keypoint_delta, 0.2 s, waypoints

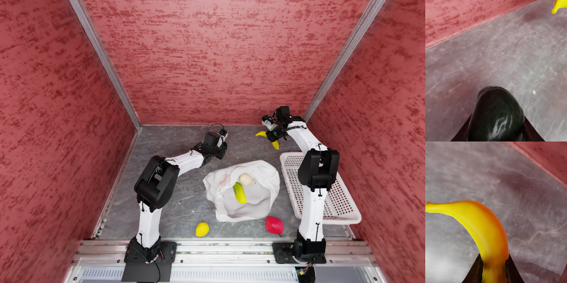R 349 689 602, 0 90 44, 86 -22 46, 20. L 58 699 529, 45 61 65, 82 0 -57, 42. Camera 799, 1 77 63, 100 -1 0

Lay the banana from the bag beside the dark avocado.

R538511518528497510526499490 L540510519500500497510501495
